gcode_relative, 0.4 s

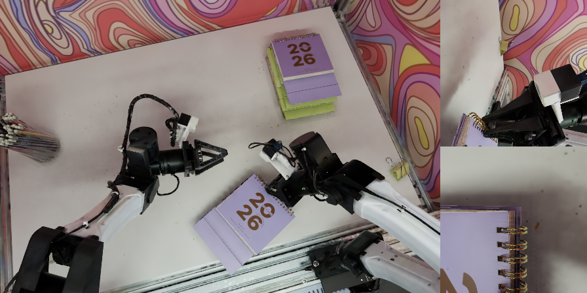R 211 -151 73, 14 49 -86, 40 -83 -40, 15. L 311 -39 128, -10 -98 -15, -3 -15 99, 59. Camera 142 4 790, 28 -7 -96, -25 -97 0

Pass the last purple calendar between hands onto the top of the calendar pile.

T1 G91 G1 X27.9 Y-36.8 Z16.6 A2.6 B-0.8 C4.2 S0.0
T2 G91 G1 X11.5 Y16.9 Z-9.6 A-3.1 B-4.3 C-2.8 S59.2
